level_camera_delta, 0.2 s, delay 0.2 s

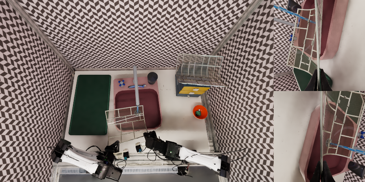R 51 972 52, -49 76 43, -30 -61 73, 2. L -132 995 3, 31 52 79, 24 76 -60, 5. Camera 1150, 0 94 35, 100 0 0

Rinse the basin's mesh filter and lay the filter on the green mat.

R500500500500500500539 L499500500500499500495
